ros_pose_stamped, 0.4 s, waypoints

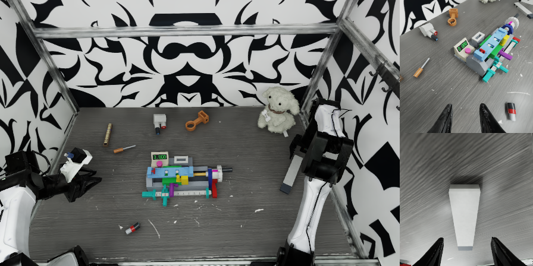R 396 -454 55, -23 13 -96, -54 -84 1, 58. L 248 281 197, 55 -61 -58, -75 -66 -1, 30. Camera -130 -47 861, 64 -1 -77, -1 -100 0
right_pose: {position: {x: 0.3958, y: -0.4539, z: 0.0553}, orientation: {x: -0.951, y: 0.279, z: 0.131, w: 0.032}}
right_gripper: {position: 0.0579}
left_pose: {position: {x: 0.2484, y: 0.2810, z: 0.1975}, orientation: {x: 0.809, y: -0.366, z: 0.422, w: 0.184}}
left_gripper: {position: 0.0299}

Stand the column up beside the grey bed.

right_pose: {position: {x: 0.3841, y: -0.4429, z: 0.0398}, orientation: {x: -0.951, y: 0.271, z: 0.148, w: 0.028}}
right_gripper: {position: 0.0581}
left_pose: {position: {x: 0.2483, y: 0.2810, z: 0.1974}, orientation: {x: 0.808, y: -0.366, z: 0.422, w: 0.184}}
left_gripper: {position: 0.0300}
